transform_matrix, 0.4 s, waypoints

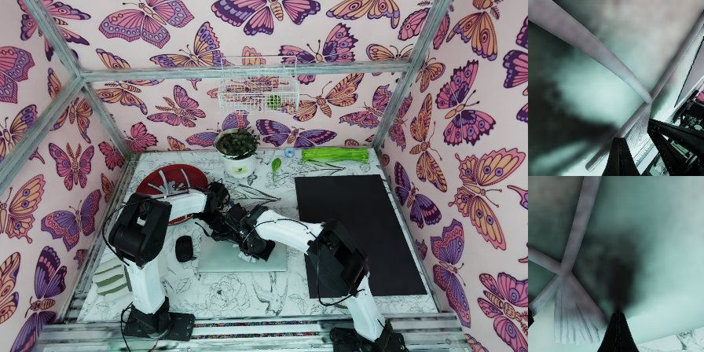R 228 33 27, 0 0 -100, -38 -93 -1, 0. L 271 99 30, -23 -62 -75, -4 -76 65, 0. Camera -102 -29 881, 62 6 -78, 8 -100 -2
right matrix: 0.926 -0.378 0.004 0.228 -0.378 -0.926 0.005 0.033 0.002 -0.006 -1.000 0.027; gripper: 0.000
left matrix: 0.971 -0.041 -0.235 0.271 -0.182 -0.760 -0.624 0.099 -0.153 0.649 -0.745 0.030; gripper: 0.000

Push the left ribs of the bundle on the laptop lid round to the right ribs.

right matrix: 0.926 -0.378 0.006 0.252 -0.378 -0.926 0.026 0.028 -0.004 -0.027 -1.000 0.055; gripper: 0.001
left matrix: 0.969 -0.043 -0.245 0.268 -0.183 -0.791 -0.583 0.104 -0.169 0.610 -0.774 0.017
